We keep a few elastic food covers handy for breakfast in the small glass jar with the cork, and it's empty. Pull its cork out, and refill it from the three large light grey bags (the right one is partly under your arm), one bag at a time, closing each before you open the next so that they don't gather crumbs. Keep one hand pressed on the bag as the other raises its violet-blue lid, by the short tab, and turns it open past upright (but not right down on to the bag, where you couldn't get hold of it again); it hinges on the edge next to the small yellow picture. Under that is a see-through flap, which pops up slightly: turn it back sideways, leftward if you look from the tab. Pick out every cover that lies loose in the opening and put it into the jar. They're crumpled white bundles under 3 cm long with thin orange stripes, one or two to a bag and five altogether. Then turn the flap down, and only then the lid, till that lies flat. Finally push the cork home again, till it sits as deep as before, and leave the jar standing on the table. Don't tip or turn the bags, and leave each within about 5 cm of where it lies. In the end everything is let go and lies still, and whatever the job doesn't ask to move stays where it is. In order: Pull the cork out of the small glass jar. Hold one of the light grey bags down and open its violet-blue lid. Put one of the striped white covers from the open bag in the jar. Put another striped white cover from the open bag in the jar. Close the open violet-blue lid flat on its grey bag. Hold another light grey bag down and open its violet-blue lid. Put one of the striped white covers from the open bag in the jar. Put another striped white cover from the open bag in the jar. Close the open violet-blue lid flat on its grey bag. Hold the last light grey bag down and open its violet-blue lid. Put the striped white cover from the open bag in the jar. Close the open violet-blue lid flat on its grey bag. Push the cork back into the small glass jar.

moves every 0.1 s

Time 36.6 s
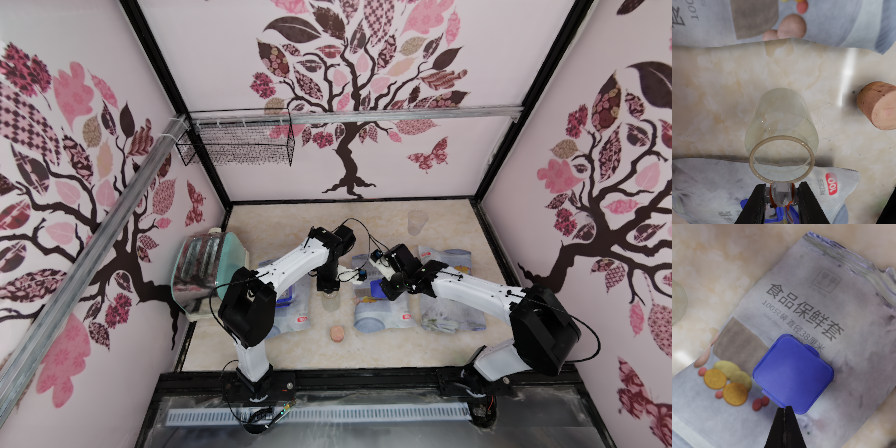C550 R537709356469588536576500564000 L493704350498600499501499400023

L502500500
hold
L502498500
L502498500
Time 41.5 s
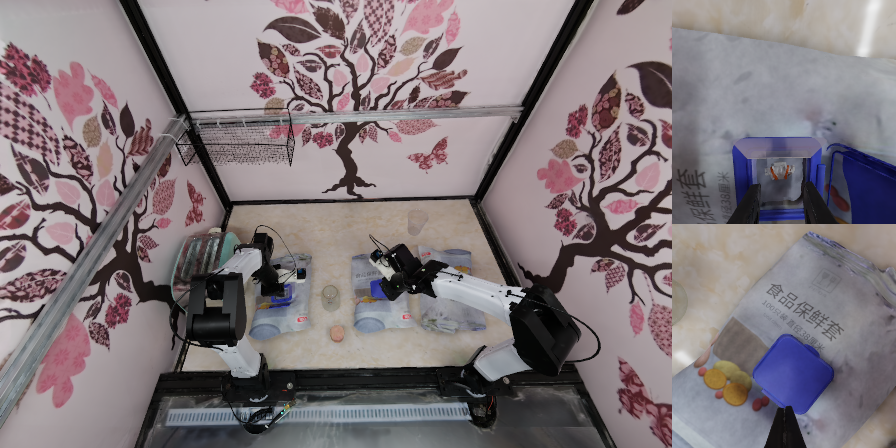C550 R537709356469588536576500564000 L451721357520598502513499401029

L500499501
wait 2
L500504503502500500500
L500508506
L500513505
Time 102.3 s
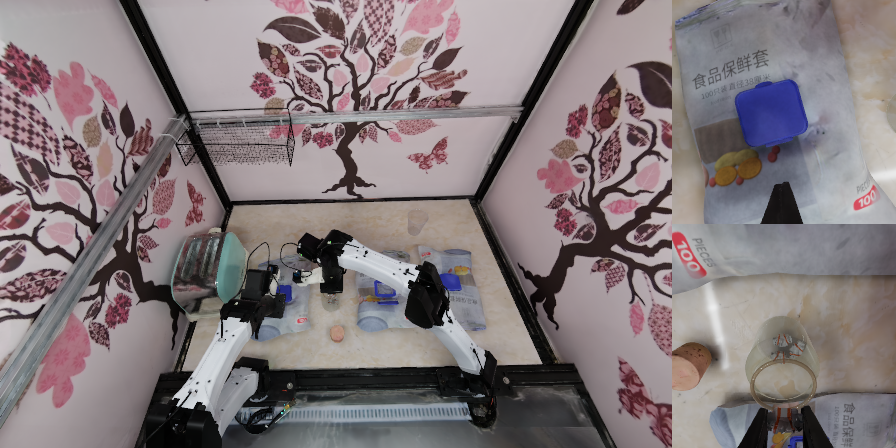C550 R494705350495600502501498600023 L450708342506587548599500486000

R497498501
R497498501
R498498501
R498498502
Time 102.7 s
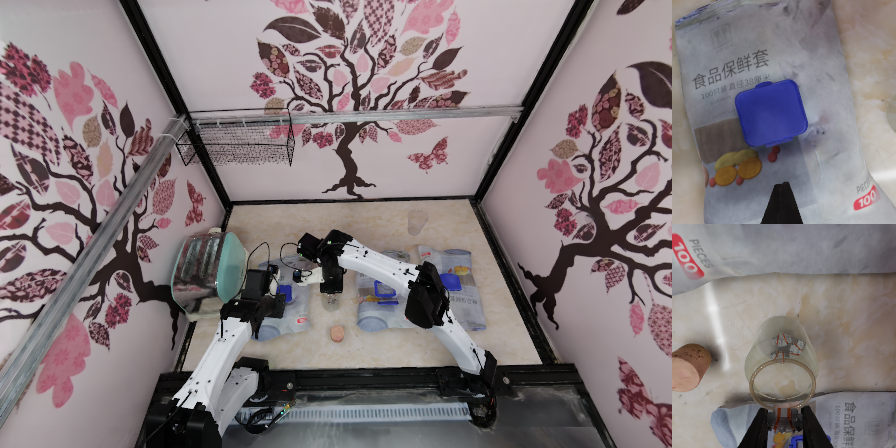C550 R494705350495600503503497600023 L450708342506587548599500486000

R498498502
R498499502
R498498501
R498499501
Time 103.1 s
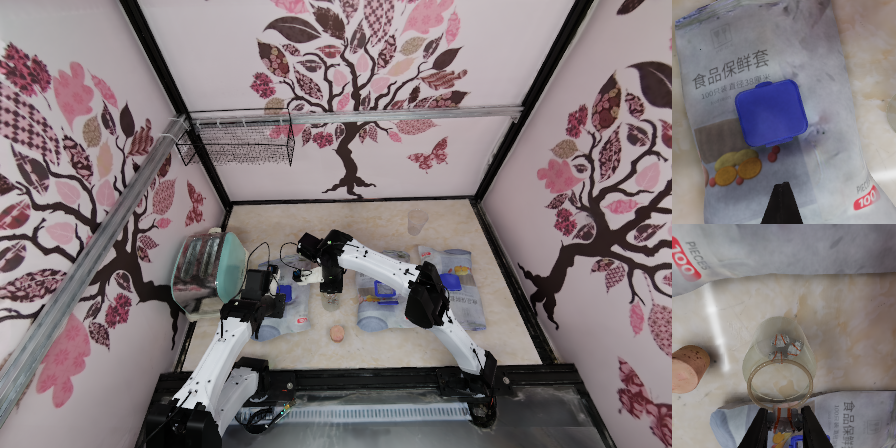C550 R494705350495600504504497600023 L450708342506587548599500486000

hold
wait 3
R498505498
R497510498500500501500
R499511497
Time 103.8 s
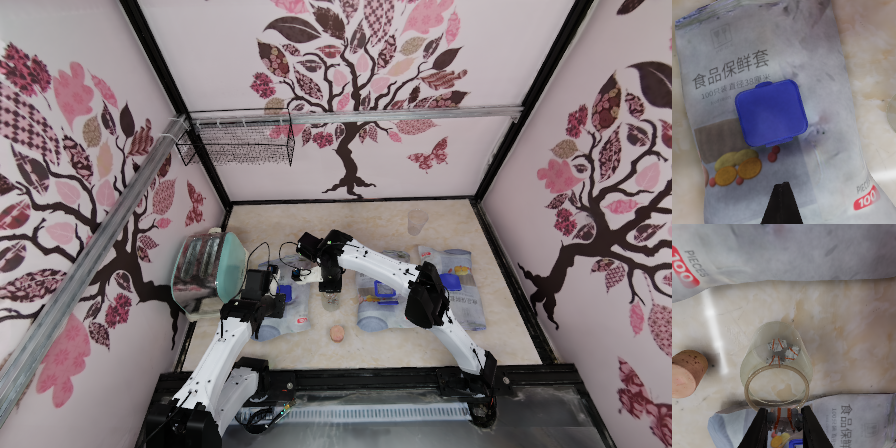C550 R493705351493600504504496600023 L450708342506587548599500486000

R502512496499500499500
R502505496
R500499498
R501498497500500500514
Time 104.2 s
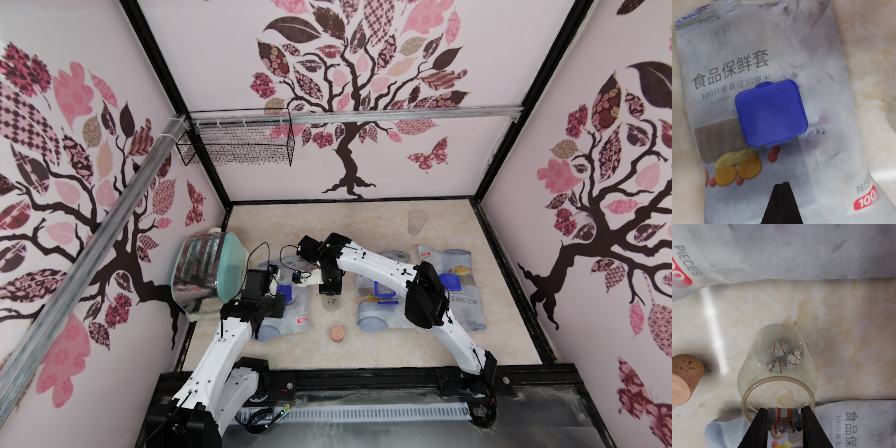C550 R493708351494600504504496600023 L450708342506587548599500486000

R502499497500500500507
R502499497
R502499497
R502498497
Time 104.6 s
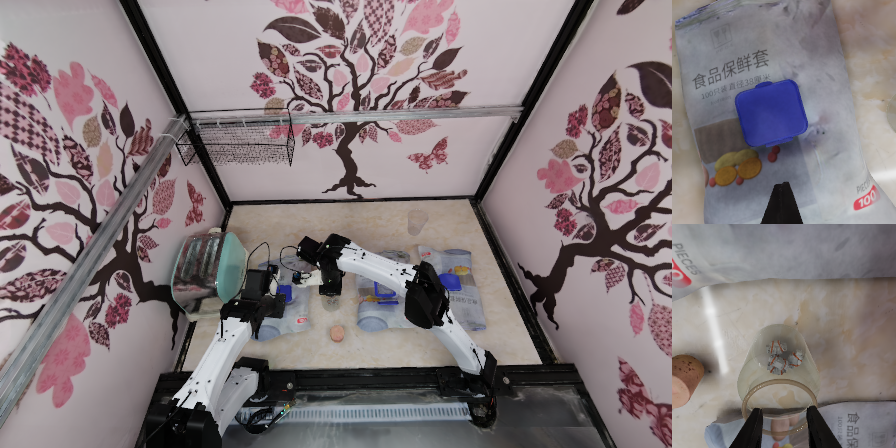C550 R493709350494600504504497600030 L450708342506587548599500486000

R502496498
R501495499
R503487498499500499500
R504478498499500498500
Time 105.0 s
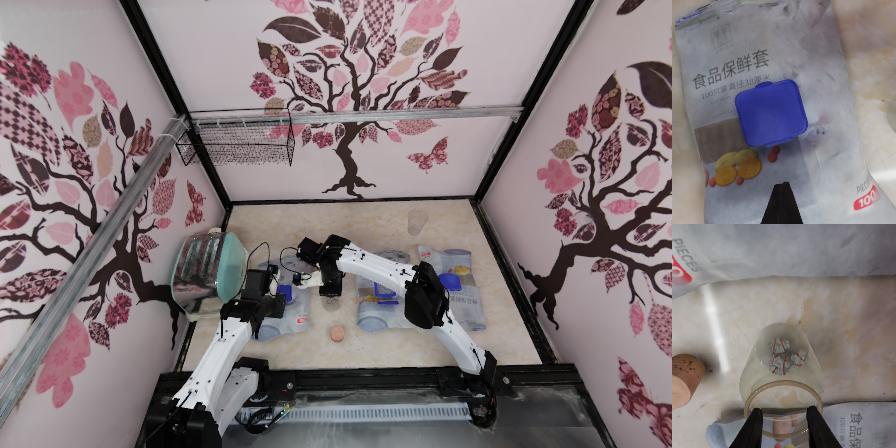C550 R493708350495600504504497600030 L450708342506587548599500486000

R496471503501499502500
R490475506502497504500
R515489507500497500494
R541499509497497495494
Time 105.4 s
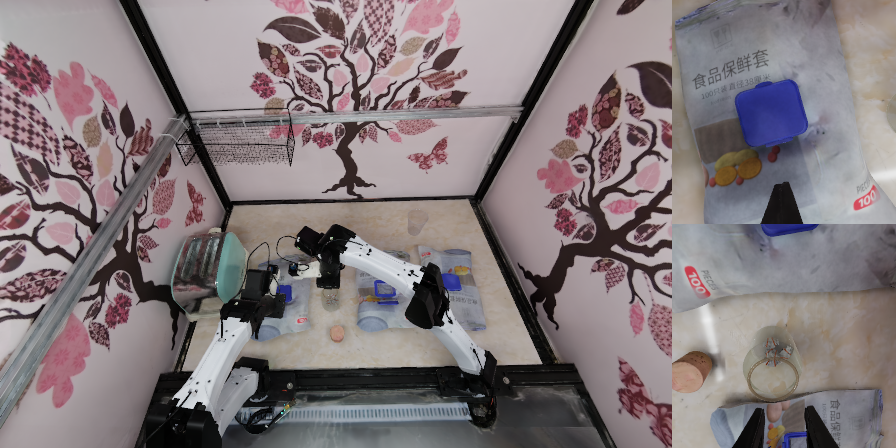C550 R493699351490599506503494600026 L450708342506587548599500486000

R570503510496497492488
R581489518498498496488
R583483521500498500489
R578484522502496502492
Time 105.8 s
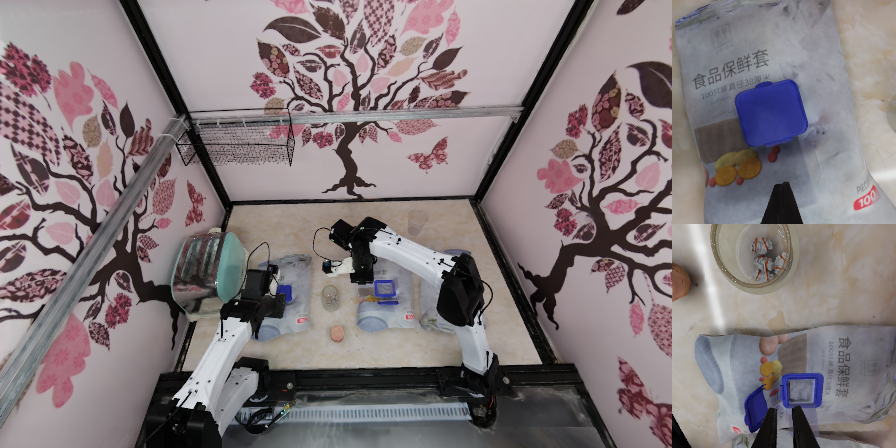C550 R521698354499600501505499600009 L450708342506587548599500486000

R572498522502495502494
R569508523502495501495
R565525520501496500500
R563536517500497500500
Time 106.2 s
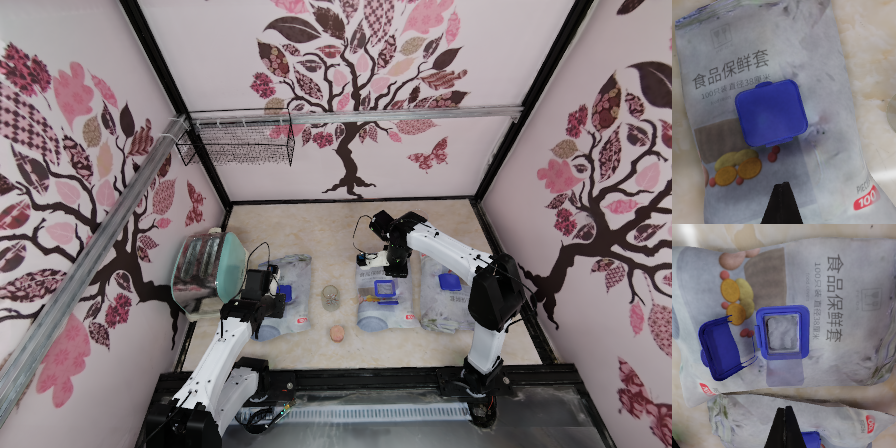C550 R546701359500600501508499600000 L450708342506587548599500486000

R551542512499498499500
R540542510499498499500
R518534507500497500500
R503529502500495500500
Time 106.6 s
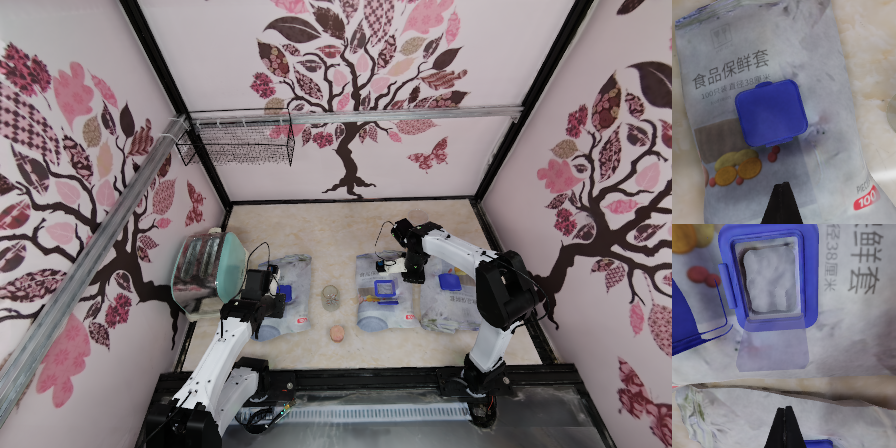C550 R559714360502600498510502599000 L450708342506587548599500486000

R496518502500495501500
R496512502499496501500
R498509501498497500500
R499508499497497500500
